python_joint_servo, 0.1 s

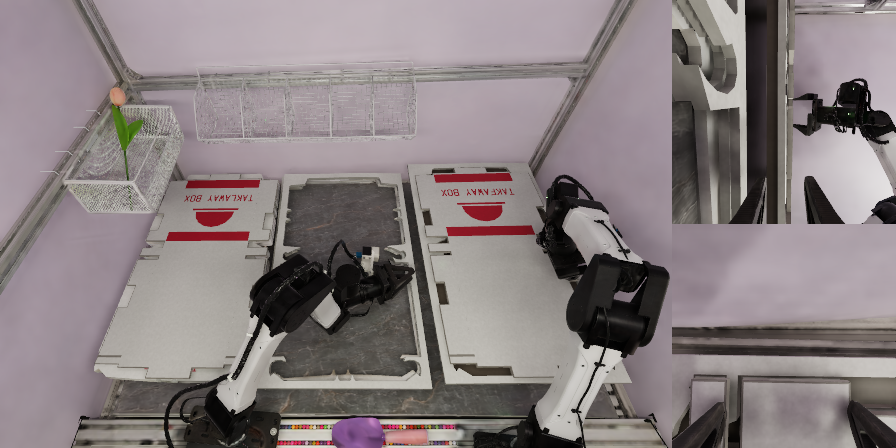R joints -11 121 99 -58 26 70, 425 -465 84, 6 -47 -88, -99 -11 -2, 88. L joints -38 133 52 78 27 -88, 368 -73 64, 43 -90 -4, 2 -4 100, 30. Camera -93 46 876, 60 8 -79, 9 -100 -3
right.servo_j([-0.189, 2.119, 1.734, -1.005, 0.457, 1.217])
right.gripper.move(0.088)
left.servo_j([-0.655, 2.320, 0.910, 1.366, 0.471, -1.540])
left.gripper.move(0.030)

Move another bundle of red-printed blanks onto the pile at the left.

right.servo_j([-0.195, 2.124, 1.711, -0.995, 0.489, 1.216])
left.servo_j([-0.664, 2.355, 0.915, 1.435, 0.437, -1.560])
